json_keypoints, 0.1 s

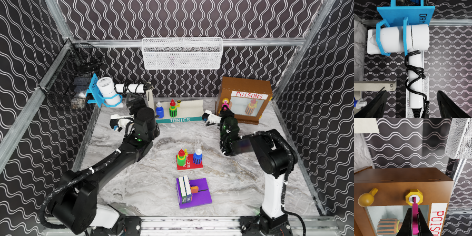R 522 -193 165, 99 -12 2, -2 -1 100, 7. L 407 242 331, 86 51 0, 0 0 100, 74. Camera -122 51 888, 62 1 -78, 0 -100 -1
{"right": {"points": [403.1, -178.6, 162.9, 522.4, -192.6, 151.7, 522.0, -192.8, 178.2]}, "left": {"points": [304.0, 180.8, 331.0, 407.1, 242.2, 377.9, 406.9, 242.5, 283.8]}}

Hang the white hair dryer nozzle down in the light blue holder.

{"right": {"points": [409.8, -179.7, 162.9, 528.6, -196.9, 154.0, 528.4, -197.0, 174.0]}, "left": {"points": [304.0, 180.8, 331.0, 407.1, 242.2, 378.1, 406.9, 242.5, 283.8]}}
